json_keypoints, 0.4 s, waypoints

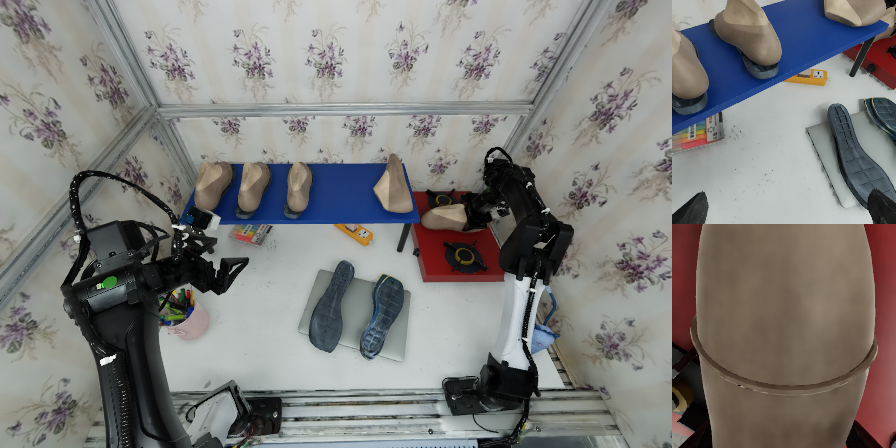R 499 -409 93, 23 16 -96, -97 5 -22, 74. L 261 281 319, 67 -54 -51, -61 -79 3, 95. Camera -74 83 789, 64 -6 -76, -8 -100 1
{"right": {"points": [472.1, -428.7, 207.8, 545.0, -411.7, 103.0, 453.4, -407.2, 82.1]}, "left": {"points": [180.7, 346.1, 379.8, 225.8, 235.6, 321.0, 296.2, 325.9, 317.2]}}

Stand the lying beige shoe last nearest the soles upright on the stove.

{"right": {"points": [465.2, -426.7, 203.6, 510.4, -406.8, 91.1, 458.4, -403.4, 83.2]}, "left": {"points": [181.2, 346.3, 381.3, 226.5, 235.7, 322.9, 297.7, 325.5, 320.6]}}
